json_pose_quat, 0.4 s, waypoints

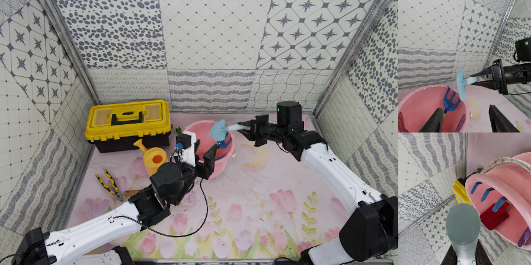R 412 -96 278, 56 70 -45, -61 -1 -79, 22. L 288 35 336, 87 -50 0, -48 -84 25, 59. Camera -108 56 889, 63 0 -78, 0 -100 0
{"right": {"position": [0.412, -0.096, 0.278], "rotation": [0.524, -0.709, 0.469, -0.050], "gripper": 0.022}, "left": {"position": [0.288, 0.035, 0.336], "rotation": [0.266, 0.700, -0.097, 0.655], "gripper": 0.059}}

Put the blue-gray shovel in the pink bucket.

{"right": {"position": [0.416, -0.096, 0.302], "rotation": [0.552, -0.695, 0.455, -0.078], "gripper": 0.000}, "left": {"position": [0.294, 0.034, 0.344], "rotation": [0.269, 0.695, -0.084, 0.662], "gripper": 0.058}}
